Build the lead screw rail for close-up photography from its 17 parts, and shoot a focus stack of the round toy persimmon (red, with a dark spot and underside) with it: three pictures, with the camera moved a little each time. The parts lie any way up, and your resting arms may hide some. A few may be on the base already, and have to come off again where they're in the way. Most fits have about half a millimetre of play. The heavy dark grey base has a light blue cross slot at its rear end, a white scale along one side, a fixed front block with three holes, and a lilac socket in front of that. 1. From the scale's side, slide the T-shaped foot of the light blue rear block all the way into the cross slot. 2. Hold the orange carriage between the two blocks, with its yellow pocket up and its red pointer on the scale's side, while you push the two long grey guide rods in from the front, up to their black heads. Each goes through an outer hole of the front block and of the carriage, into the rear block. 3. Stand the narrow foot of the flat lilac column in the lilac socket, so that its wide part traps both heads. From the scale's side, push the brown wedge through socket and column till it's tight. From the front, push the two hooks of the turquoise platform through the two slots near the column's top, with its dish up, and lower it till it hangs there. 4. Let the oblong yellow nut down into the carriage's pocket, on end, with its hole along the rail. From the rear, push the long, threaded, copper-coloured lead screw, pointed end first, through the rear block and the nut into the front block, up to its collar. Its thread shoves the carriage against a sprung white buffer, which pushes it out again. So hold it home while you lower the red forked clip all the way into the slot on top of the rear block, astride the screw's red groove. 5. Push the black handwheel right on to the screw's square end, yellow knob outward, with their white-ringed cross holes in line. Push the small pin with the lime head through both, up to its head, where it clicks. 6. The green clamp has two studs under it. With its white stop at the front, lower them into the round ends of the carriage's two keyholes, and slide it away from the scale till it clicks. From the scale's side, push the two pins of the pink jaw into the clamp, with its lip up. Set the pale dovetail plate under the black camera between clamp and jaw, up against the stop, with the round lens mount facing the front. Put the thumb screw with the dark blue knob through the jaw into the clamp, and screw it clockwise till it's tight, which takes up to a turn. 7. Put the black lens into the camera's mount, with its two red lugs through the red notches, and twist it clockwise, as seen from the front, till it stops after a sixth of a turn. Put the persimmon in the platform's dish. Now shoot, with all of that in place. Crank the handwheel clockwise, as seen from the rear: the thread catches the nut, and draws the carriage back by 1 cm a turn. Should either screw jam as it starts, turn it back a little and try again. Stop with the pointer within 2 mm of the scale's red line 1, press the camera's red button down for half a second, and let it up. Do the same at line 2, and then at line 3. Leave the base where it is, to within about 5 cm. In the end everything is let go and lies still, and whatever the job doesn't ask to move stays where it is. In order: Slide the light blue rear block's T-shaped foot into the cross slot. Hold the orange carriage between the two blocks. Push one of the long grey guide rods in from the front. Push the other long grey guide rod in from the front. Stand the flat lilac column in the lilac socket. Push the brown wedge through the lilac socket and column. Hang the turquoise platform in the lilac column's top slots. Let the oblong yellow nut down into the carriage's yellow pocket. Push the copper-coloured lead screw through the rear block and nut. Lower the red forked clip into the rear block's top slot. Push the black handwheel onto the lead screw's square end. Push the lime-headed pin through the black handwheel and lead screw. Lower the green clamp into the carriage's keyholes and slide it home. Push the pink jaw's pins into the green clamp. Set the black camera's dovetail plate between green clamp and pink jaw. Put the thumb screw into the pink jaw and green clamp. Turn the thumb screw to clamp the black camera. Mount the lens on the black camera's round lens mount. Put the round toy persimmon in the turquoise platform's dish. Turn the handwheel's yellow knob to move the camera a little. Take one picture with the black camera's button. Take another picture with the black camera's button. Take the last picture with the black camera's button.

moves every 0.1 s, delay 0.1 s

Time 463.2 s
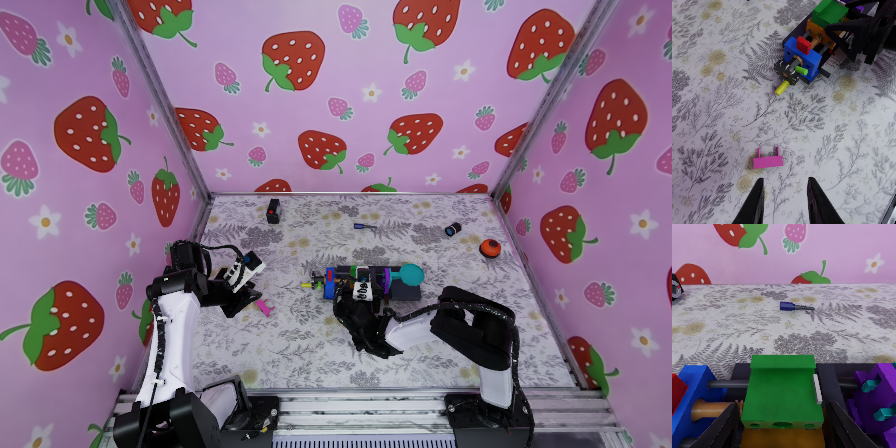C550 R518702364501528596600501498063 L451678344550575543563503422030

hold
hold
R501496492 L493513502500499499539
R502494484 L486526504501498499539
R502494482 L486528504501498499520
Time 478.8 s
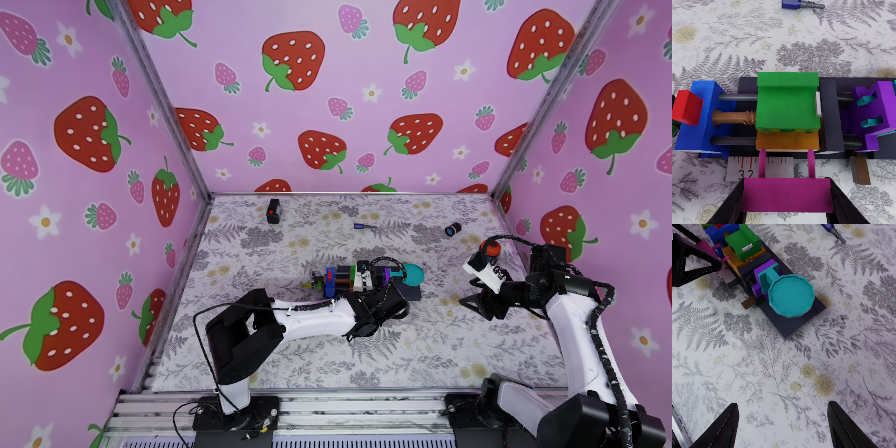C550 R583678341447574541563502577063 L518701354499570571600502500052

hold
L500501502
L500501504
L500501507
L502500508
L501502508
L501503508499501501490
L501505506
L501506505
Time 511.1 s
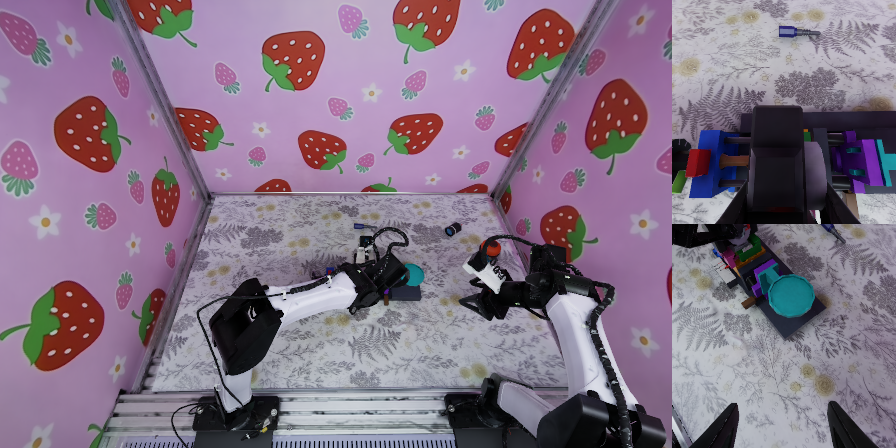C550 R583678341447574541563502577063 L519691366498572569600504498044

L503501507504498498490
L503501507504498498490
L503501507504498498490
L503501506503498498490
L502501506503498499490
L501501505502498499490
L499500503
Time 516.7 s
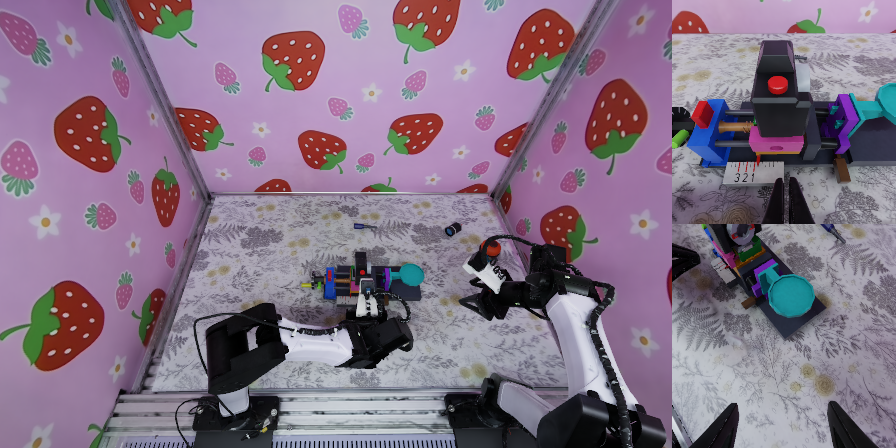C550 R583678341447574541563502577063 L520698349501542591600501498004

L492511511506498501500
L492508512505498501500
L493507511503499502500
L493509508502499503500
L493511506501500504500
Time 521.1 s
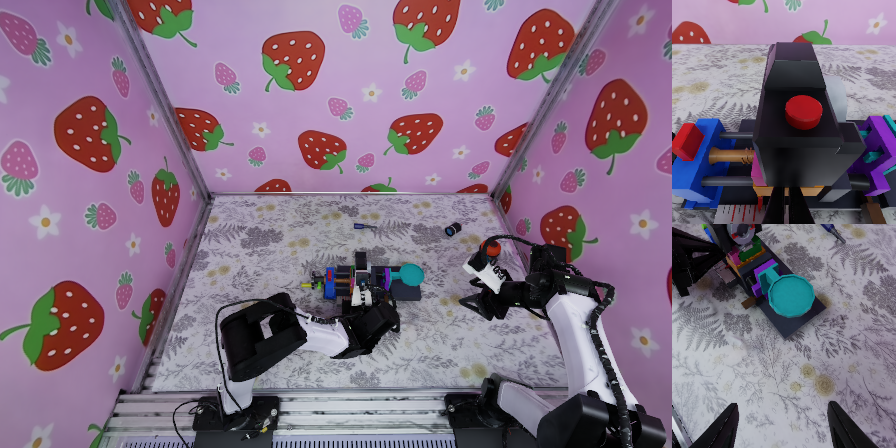C550 R583678341447574541563502577063 L518701360501537593600500499004

L507500512
L505502510
L503504508501499499500
L501505507
L500500500500500500500
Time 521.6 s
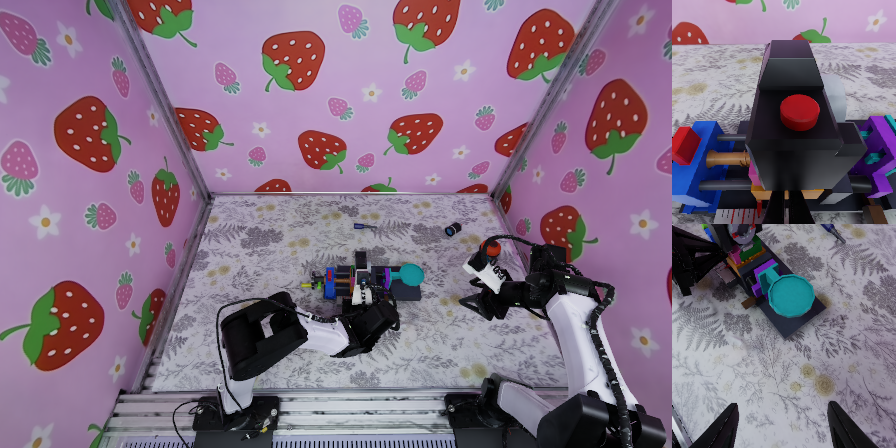C550 R583678341447574541563502577063 L518701360501537593600501499004

hold
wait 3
L499496489
L497492477
L499484467500501500540
L503478460499502498540
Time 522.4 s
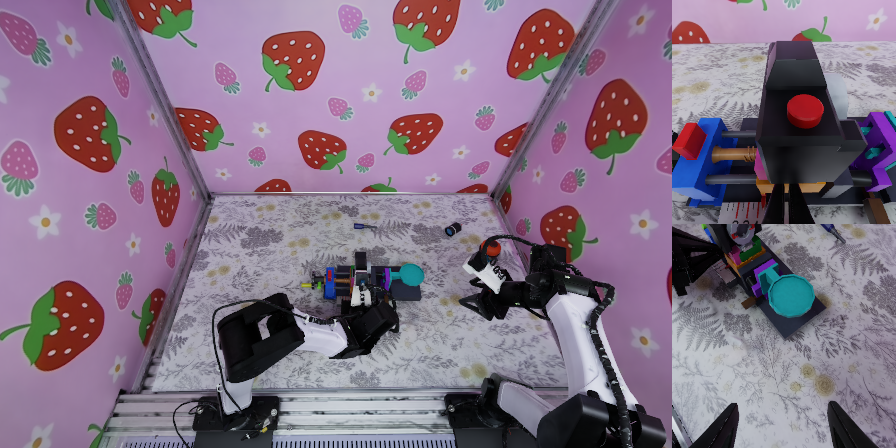C550 R583678341447574541563502577063 L517699356502538593600501497022

L510475469495506498532
L513476479492510498511
L517477493490513498506
L522478500489516497500
L525481505489519499500
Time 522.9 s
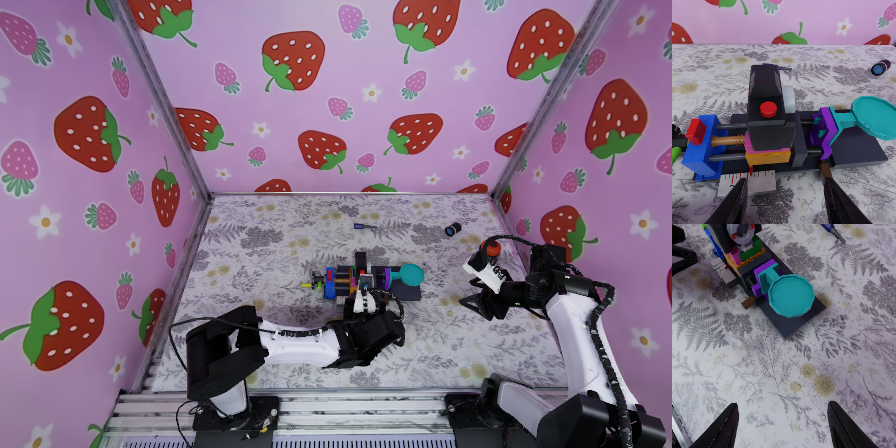C550 R583678341447574541563502577063 L523687349517544588599493484054

L527482507490522500500
L529482507492524501500
L531480508493526500500
L532480511495527501500
L532481513497527501500
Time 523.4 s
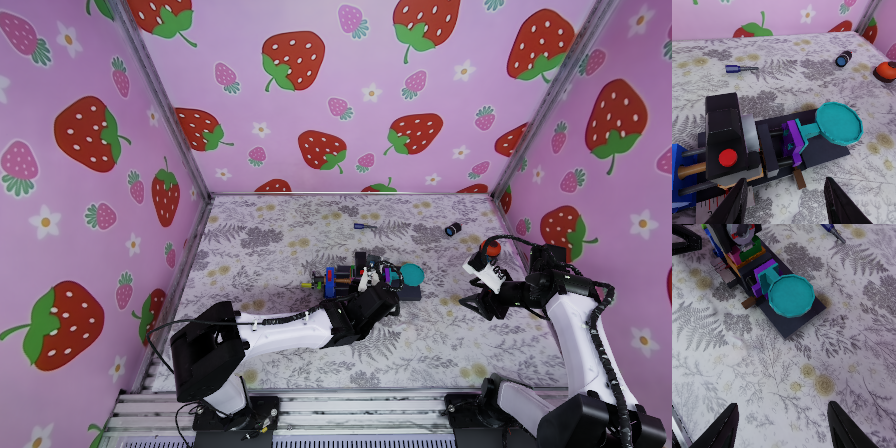C550 R583678341447574541563502577063 L530681355535552578593490465054

L530481515499528501500
L530484516500528502500
L528488521502528503500
L527492523503529503500
L523496527504529504500
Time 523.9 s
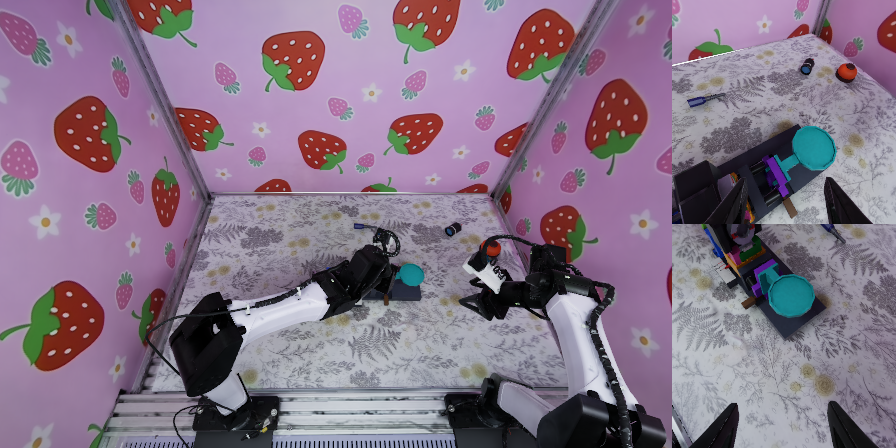C550 R583678341447574541563502577063 L536672365555551567581490442054

L520497530505529503500
L517499533506528503500
L514503533506527502500
L513505523505523502500
L509509522504521501500
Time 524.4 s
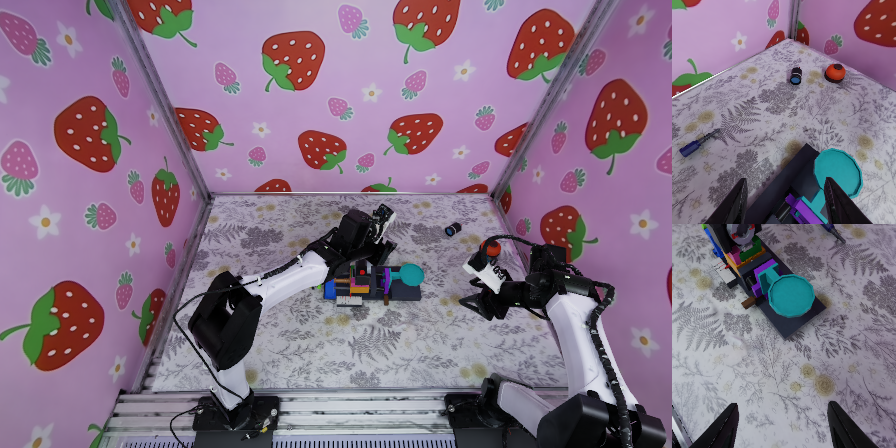C550 R583678341447574541563502577063 L536671382568549555564496424054

L506511524505521501500
L506511524504518500500
L500516527504516500500
L499519527503516500500
L501517522503515500500
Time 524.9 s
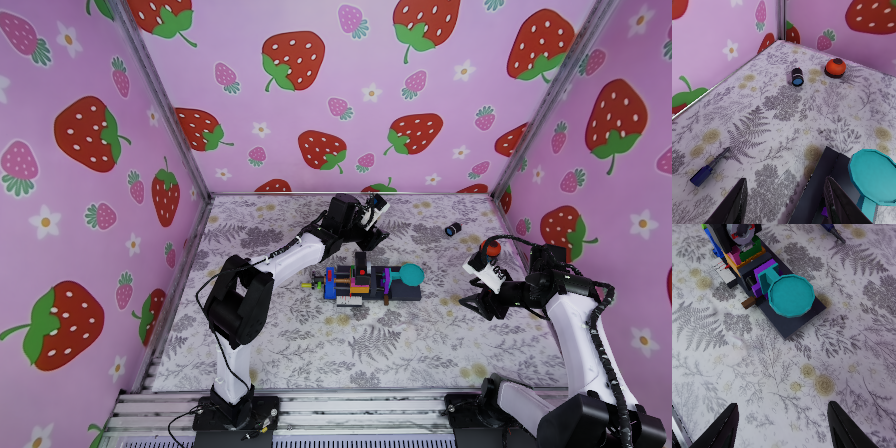C550 R583678341447574541563502577063 L533676395575548546551501414054

L497520524503514500500
L494523523502514499500
L496521520502513499500
L493525521501512499500
L492528520501512499500
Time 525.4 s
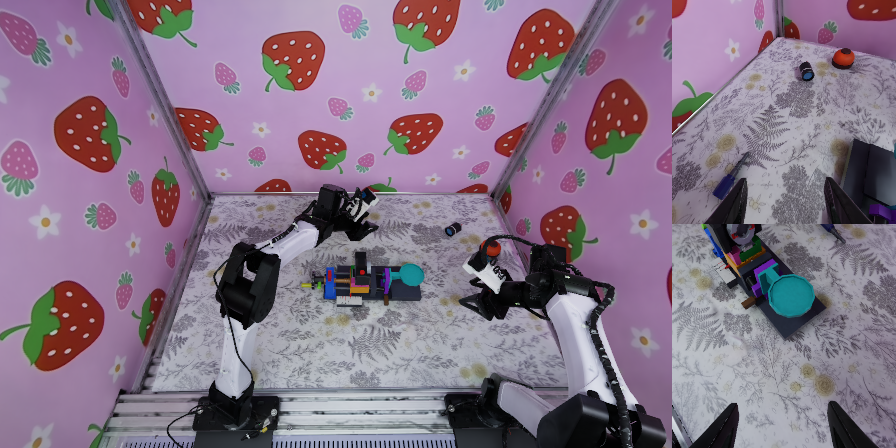C550 R583678341447574541563502577063 L528682405578547541544504410054

L495525518501511498500
L491530518500510498500
L490532517500510498500
L492529515500509498500
L490532515499509498500
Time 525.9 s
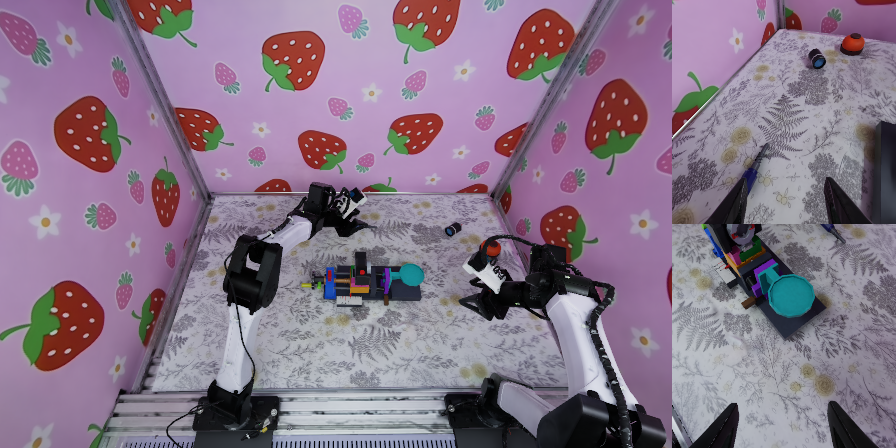C550 R583678341447574541563502577063 L521691415581546537539506408054

L489534514499509497500
L491531512499508497500
L490535510498508497500
L493534508498507497500
L495530507498507497500
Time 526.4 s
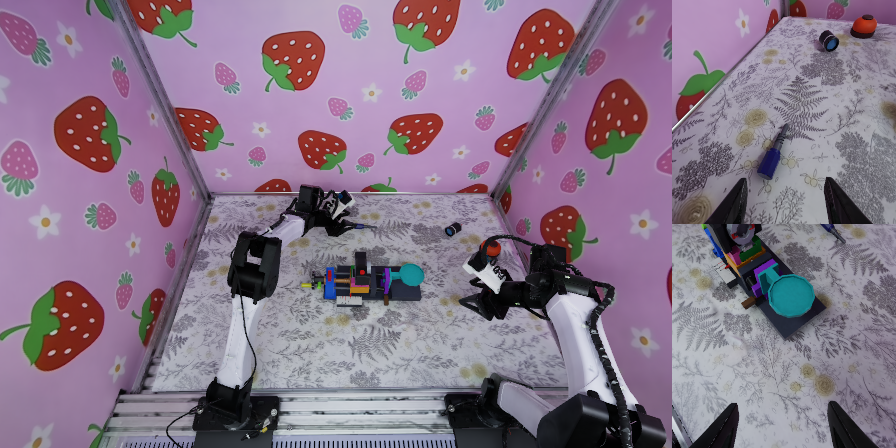C550 R583678341447574541563502577063 L514701422583545534535505407054

L497528504498507497500
L500524503498506497500
L502522501498506497500
L504521500497505498500
L504521499497505498500
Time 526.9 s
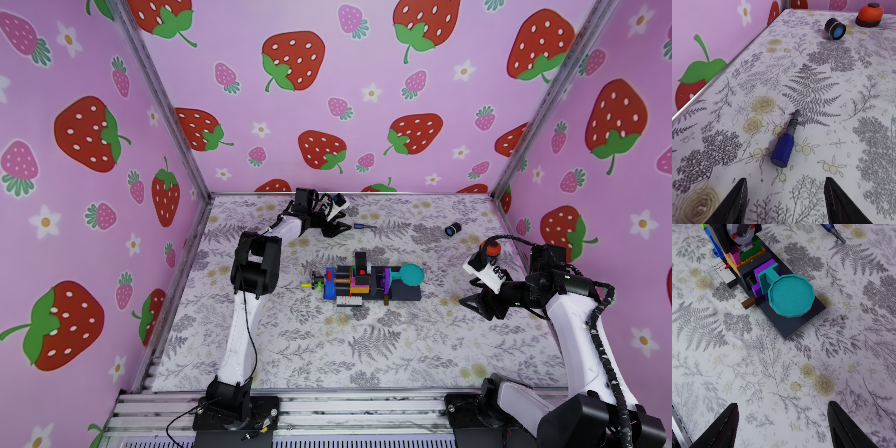C550 R583678341447574541563502577063 L511707425584544532534505406054

L504521499497505498500
L503521498497504497500
L503521498497504497500
L504517498497504497500
L506513498498504497500
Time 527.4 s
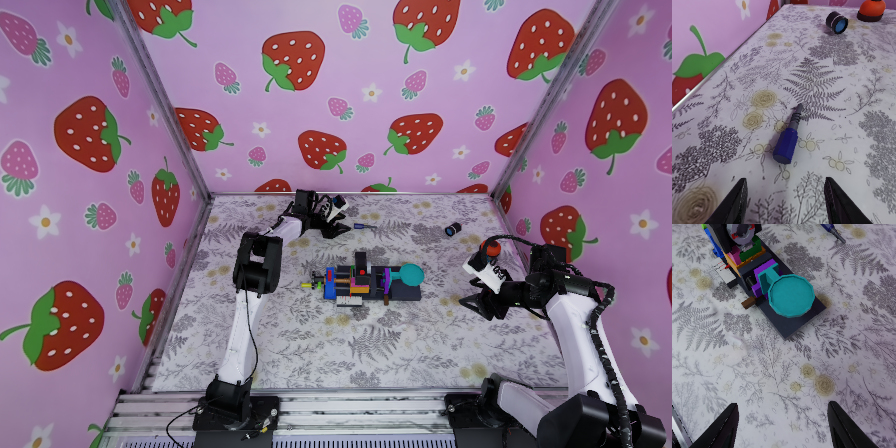C550 R583678341447574541563502577063 L511710426584545531533504406054

L506510498499504497500
L506509497499504497500
L506510497499504498500
L506510497499504498500
L506510497499504498500
L505510496498503498500
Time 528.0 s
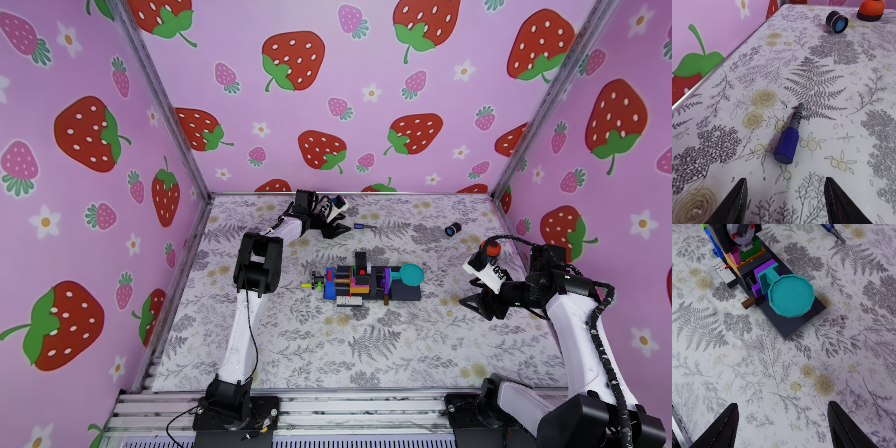C550 R583678341447574541563502577063 L511711426585544530532504405054

L504508496499502498500
L503503498
hold
hold
L500502499
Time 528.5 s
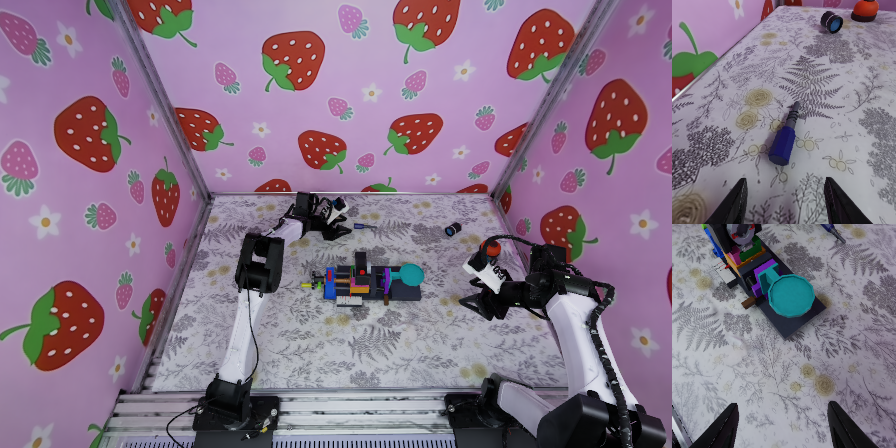C550 R583678341447574541563502577063 L512712426586542529530503405054

L499502499
L499503499
L499503498
L500503498
L500502499
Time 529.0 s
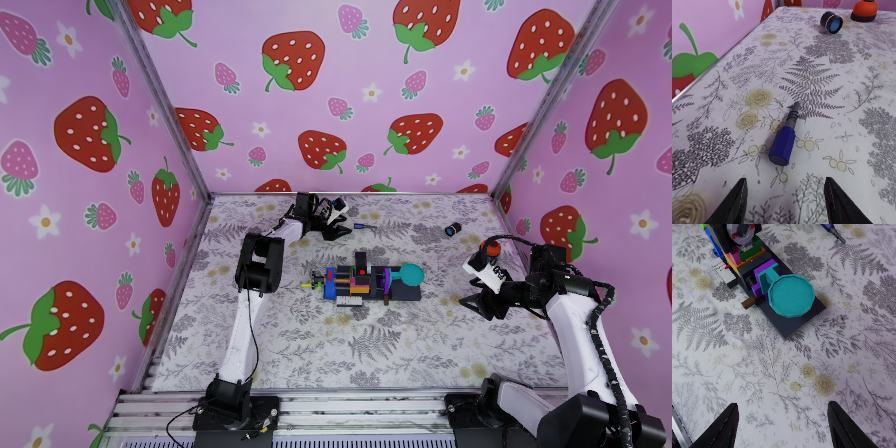C550 R583678341447574541563502577063 L512713425586542528530503405054

hold
L499498501
L499498501
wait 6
L503499500500501501500
L506500499
L508500499500502501500
L510500500
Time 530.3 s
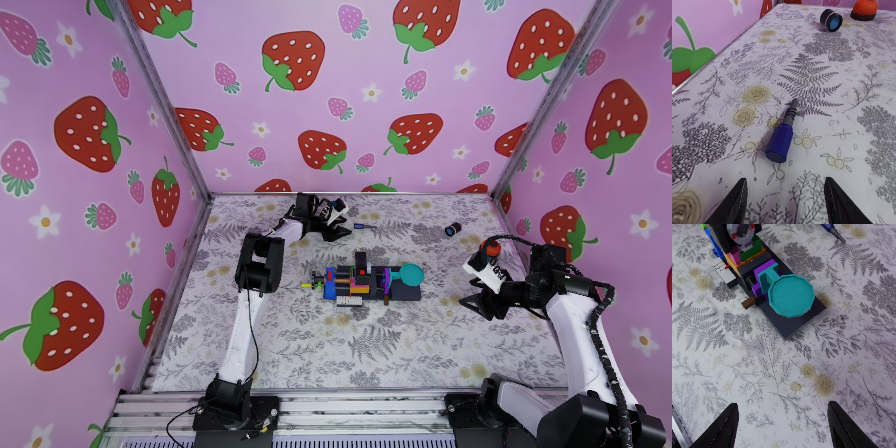C550 R583678341447574541563502577063 L512713425586543528530501405054

L512502499500502500500
L513505498
L513509498499503501500
L513509500499503501500
L511508501
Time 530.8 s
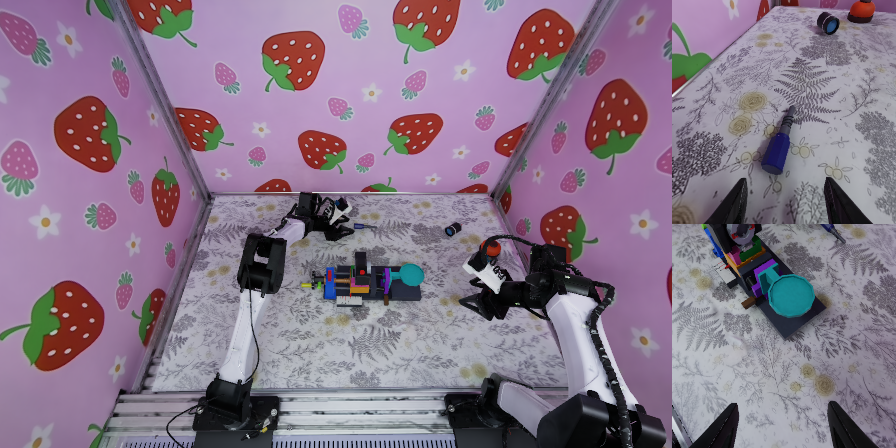C550 R583678341447574541563502577063 L515713426586543527529502404054

L511508500498502501500
L511509499
L512509500498501500500
L512510500
L512510501498500501500
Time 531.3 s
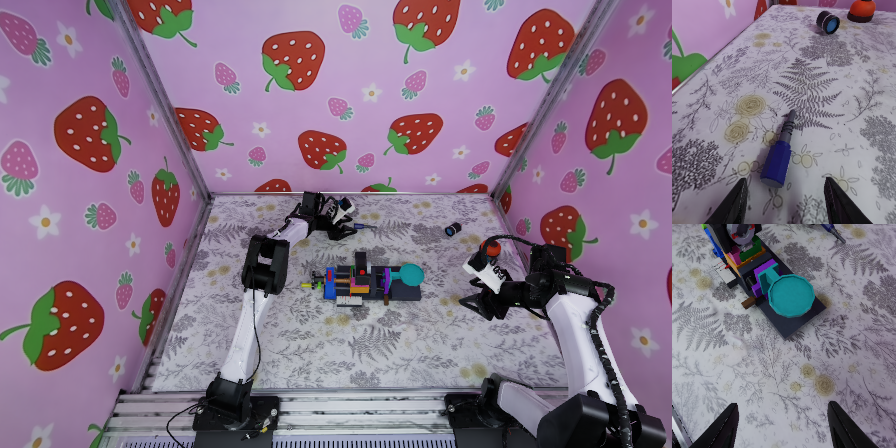C550 R583678341447574541563502577063 L518714426587543525527501404054

L511509502
L511508502
L512508502
L511509501
L511510501
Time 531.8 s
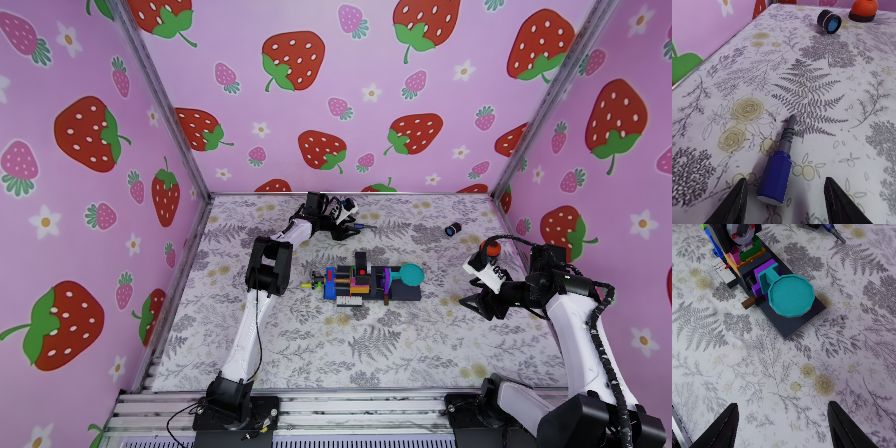C550 R583678341447574541563502577063 L521715427587543525527501404054

L511510501
L511509502
L506507502
L501505502500500500500
L499504502
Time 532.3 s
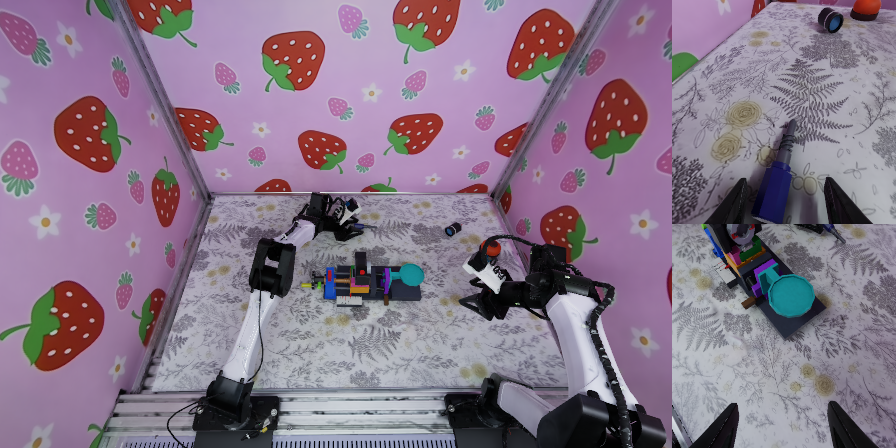C550 R583678341447574541563502577063 L523717427587543525527500404054

L500505501
L500504501
L501505501
L500505501
L500505501
L500504501
L500502501
L501499502
L501496502
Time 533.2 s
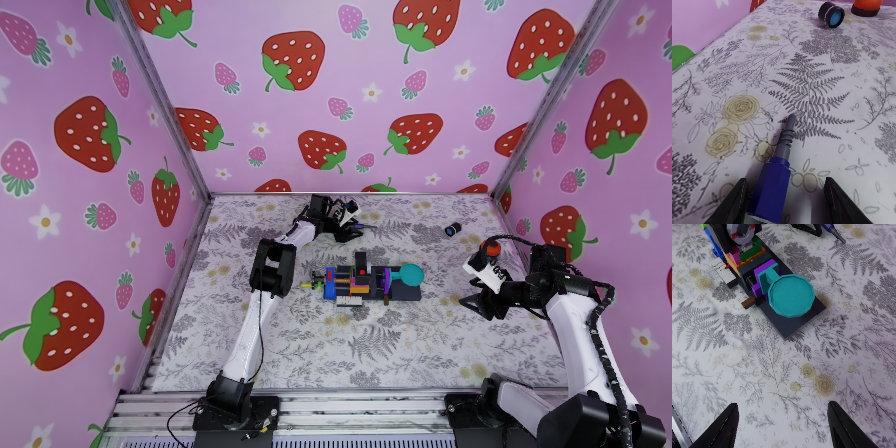C550 R583678341447574541563502577063 L523719427587544524527499404054

L501496501
hold
hold
hold
L500500500500500500460
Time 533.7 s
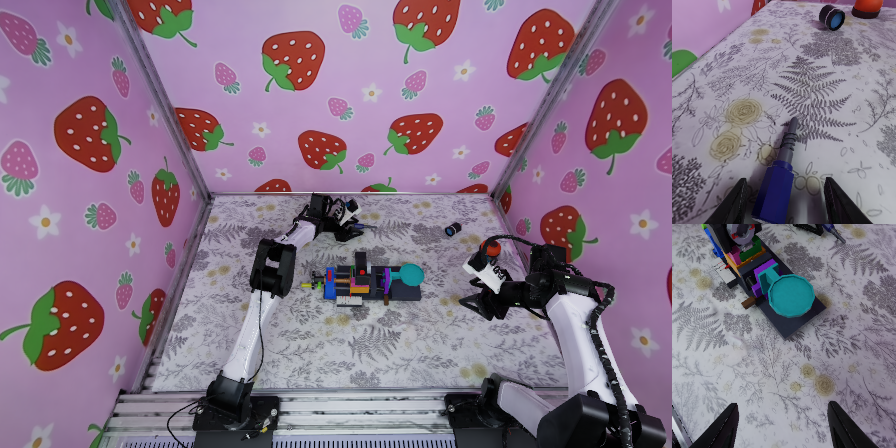C550 R583678341447574541563502577063 L523718428587543525527501404054

L500500500500500500460
L500500500500500500464
L500500500500500500481
L500500500500500500481
L500500500500500500481
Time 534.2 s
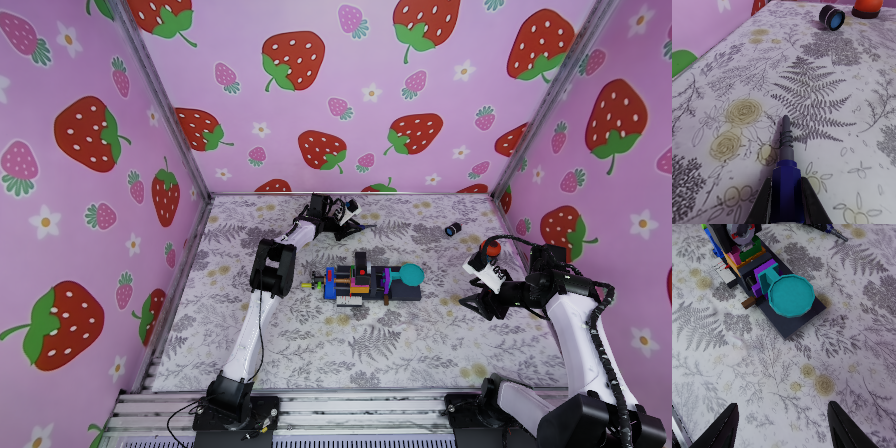C550 R583678341447574541563502577063 L523718428587543525527501404019

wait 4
L492490500
L485480499
L492465492499499501490
L499451486497498502490
L514436478496494504490
L525426475496491505490
L538428464495488505490
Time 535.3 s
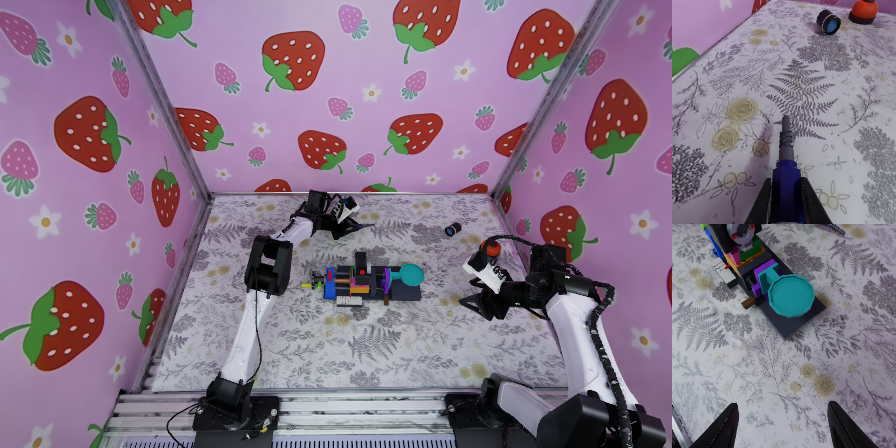C550 R583678341447574541563502577063 L522708423584548526532495405019

L544435459493486505490
L535453459492484504490
L524464467493482504490
L515471472493481503490
L512471473495480502490
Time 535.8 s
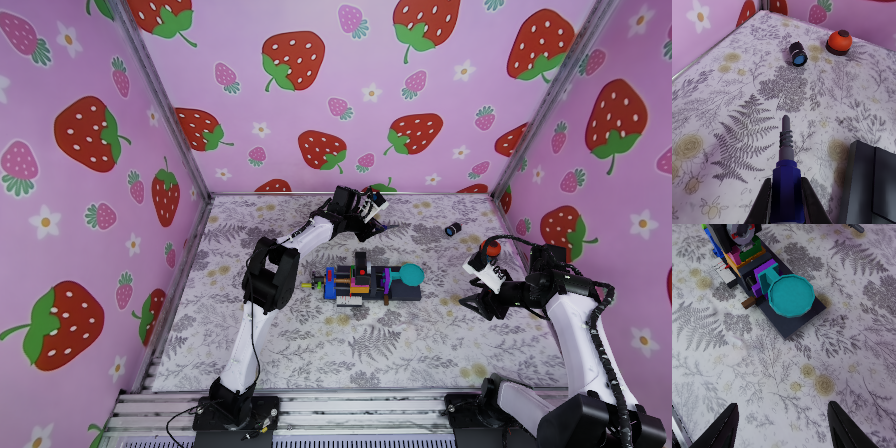C550 R583678341447574541563502577063 L539693405577556530543489410019

L510468472496479501490
L512465468497480500490
L513463466499480498490
L509465465499479498490
L505469466499478497490
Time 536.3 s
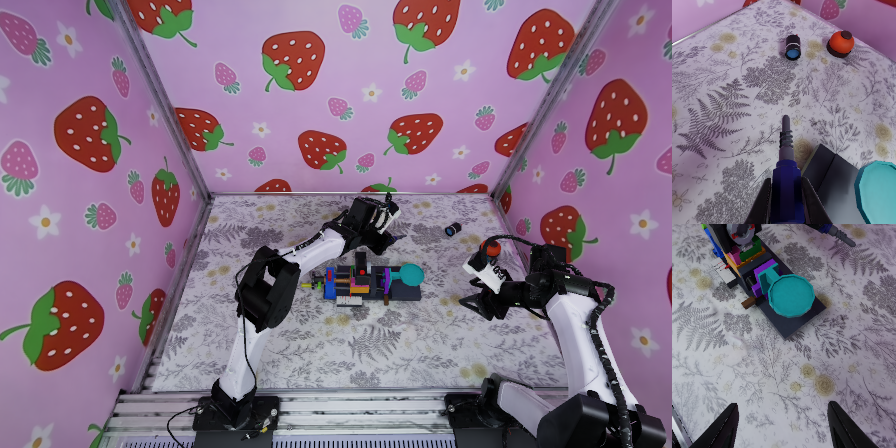C550 R583678341447574541563502577063 L545688389568562539560484422020

L502472467499477496490
L499474466500476495490
L497475468500477495490
L494476468501476493490
L491476468502475491490
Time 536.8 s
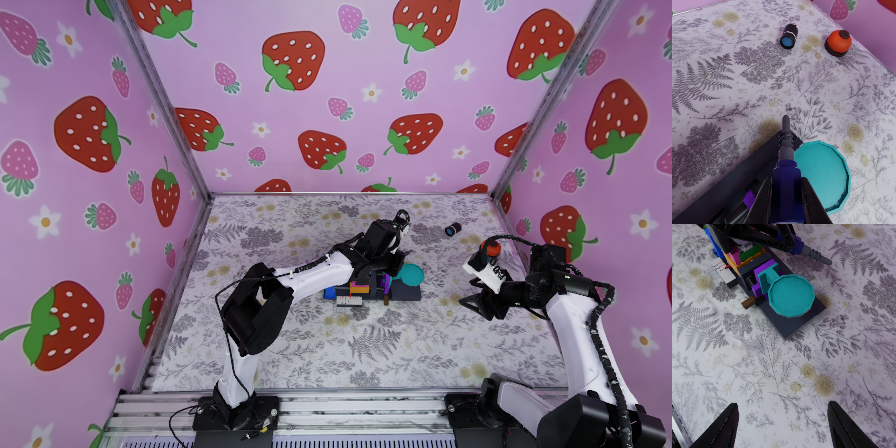C550 R583678341447574541563502577063 L547686370558565550576479439020

L488479472503476491490
L486480472503475490490
L484480472504474488490
L483482476504477489490
L481483475505477487490
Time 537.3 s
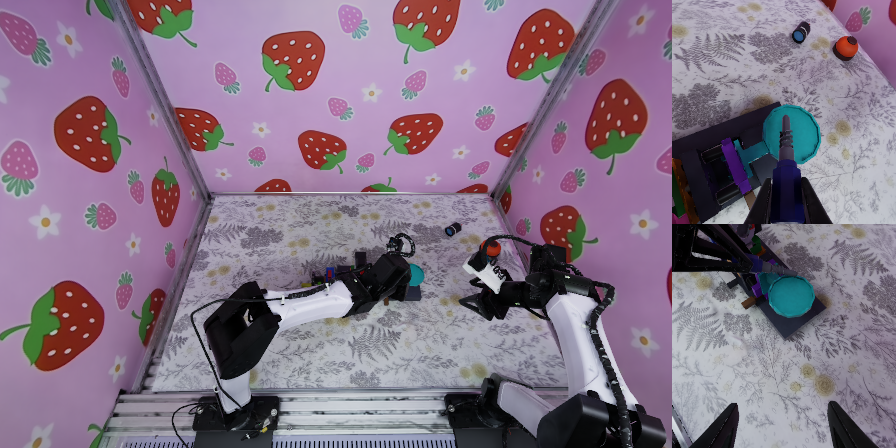C550 R583678341447574541563502577063 L544686356550562560586475455020

L478484476506475485490
L479485481506478487490
L478486479506478485490
L474486479507476483490
L475487484507479485490
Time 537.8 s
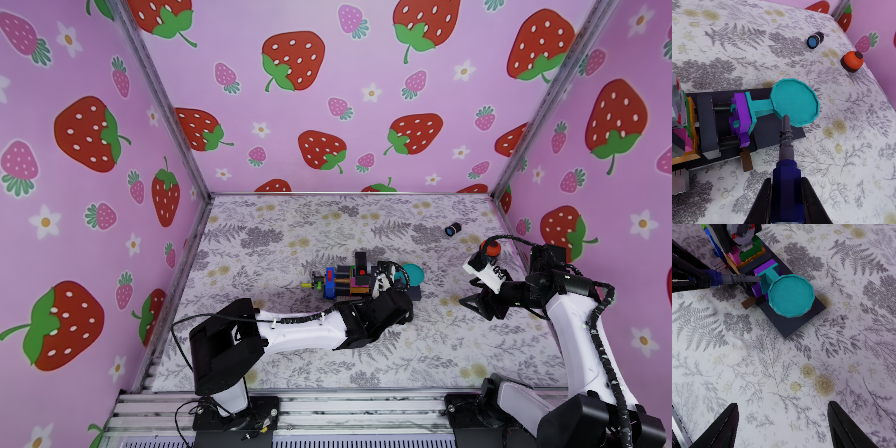C550 R583678341447574541563502577063 L539688344543555571590466473020

L474489483508479483490
L470490484509477481490
L473490488507481484490
L472492487508481482490
L469493489509480479490
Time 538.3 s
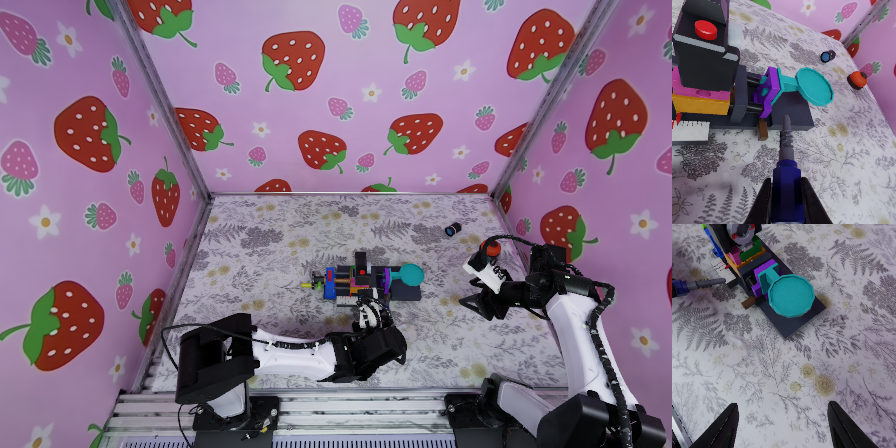C550 R583678341447574541563502577063 L530691335536545582587452488020

L462504487510479478490
L463510488510479478490
L471502497509482481490
L476506508508484484490
L479507515507486487490
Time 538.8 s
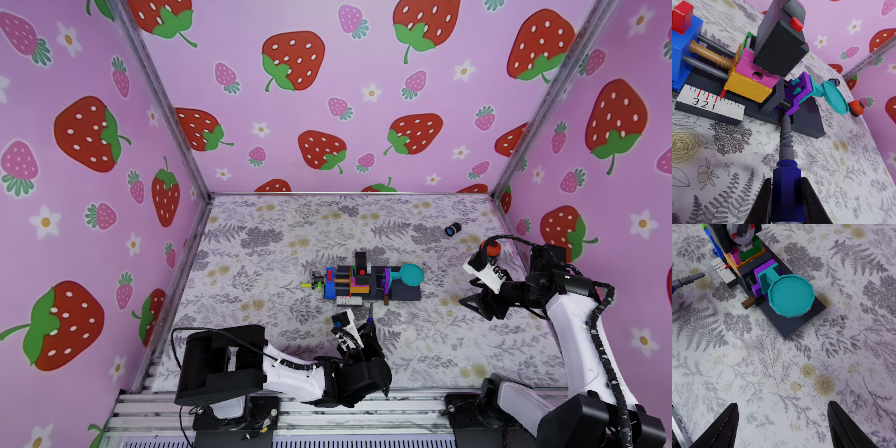C550 R583678341447574541563502577063 L521697330531534589578438496020

L479511518507488490490
L481510518506489493490
L485501513505491494490
L490496513505494496490
L492495513504496498490
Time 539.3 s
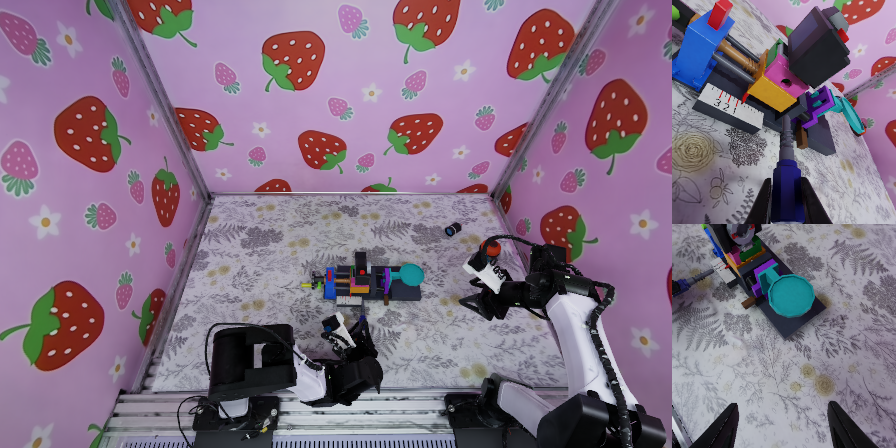C550 R583678341447574541563502577063 L518702335527528592572430500019

L490499515503496501490
L492501513502498502490
L494502510502499503490
L494502507501499503490
L496500503501499503490
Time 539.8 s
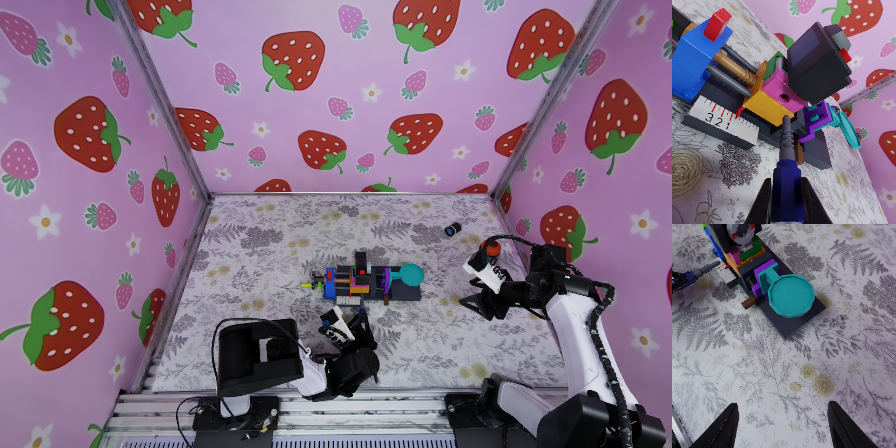C550 R583678341447574541563502577063 L518702339526526593570429500019

L498497501502498502490
L498497501502498502490
L498497501502498502490
L497497502502498502490
L496497502502498502490
L496497501502498502490
L496498501502498502490
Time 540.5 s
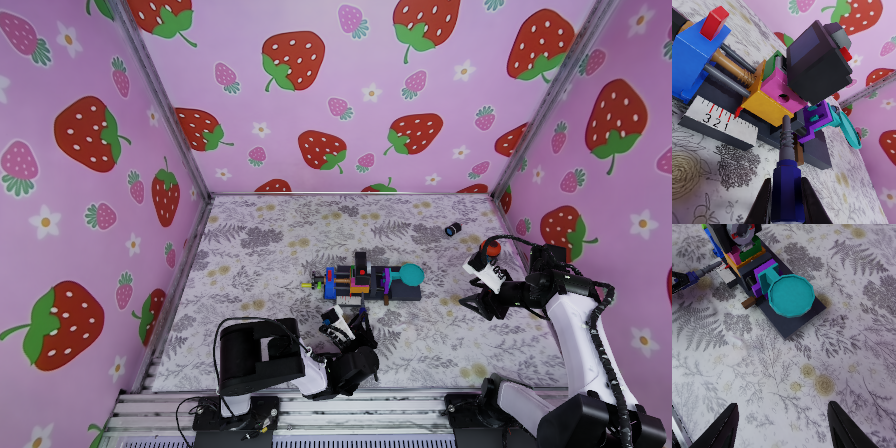C550 R583678341447574541563502577063 L518702340526526593571429500020

L496498501501498501490
L497499501
L498499501
hold
hold
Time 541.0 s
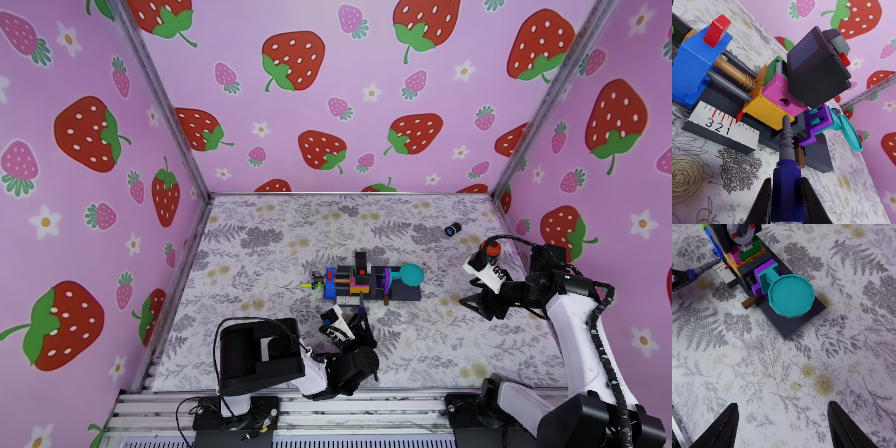C550 R583678341447574541563502577063 L518702340524525594571430500020

hold
hold
L500500503
L500499506
L501499508
L502498510
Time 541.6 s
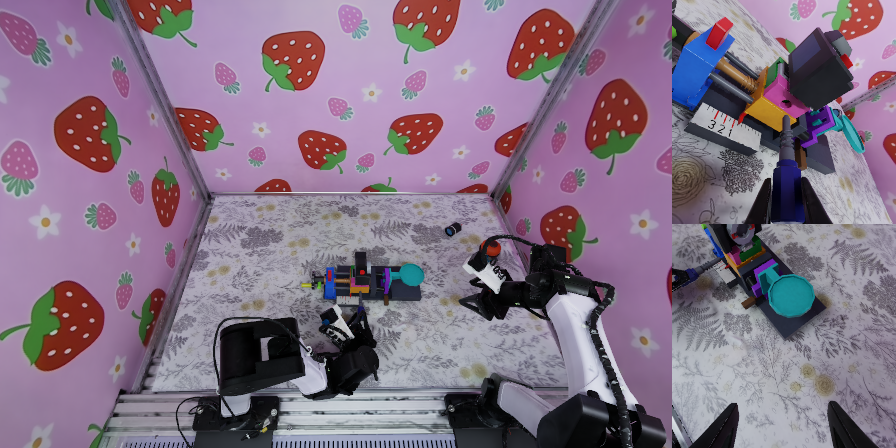C550 R583678341447574541563502577063 L517702341523525594572431501020

L505498509501501498490
L506498509
L506499507
L503502504
L502504501499502500490
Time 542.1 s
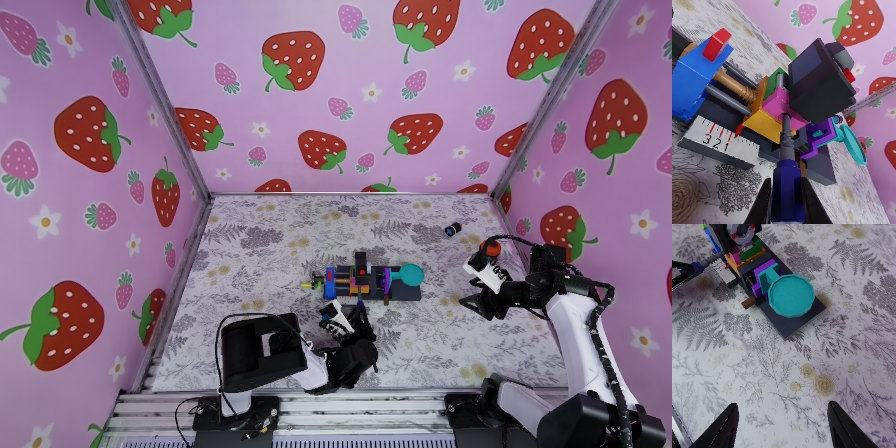C550 R583678341447574541563502577063 L517701344522524595571430501020

L502504500
L502505500
L502505500
L502505500
L502505500
L501504500
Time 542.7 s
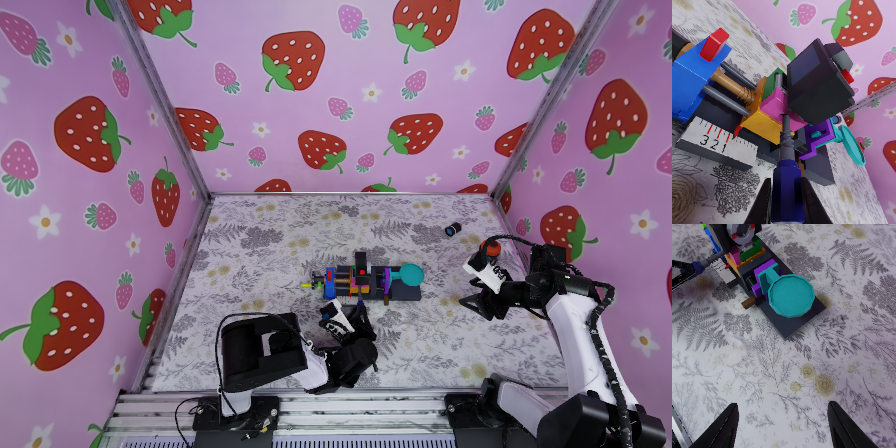C550 R583678341447574541563502577063 L517701344523524594571430501020

L500504500
L500502500
hold
hold
hold
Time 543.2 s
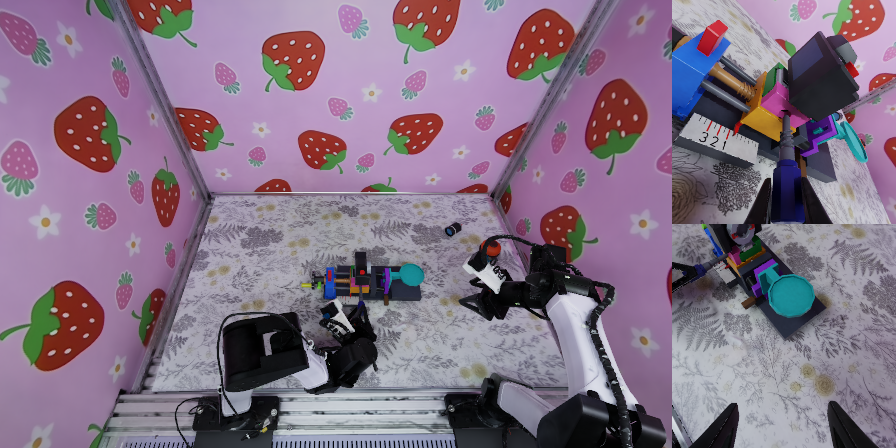C550 R583678341447574541563502577063 L517702344524525594571430501020

hold
hold
L498500501
hold
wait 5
L500499501
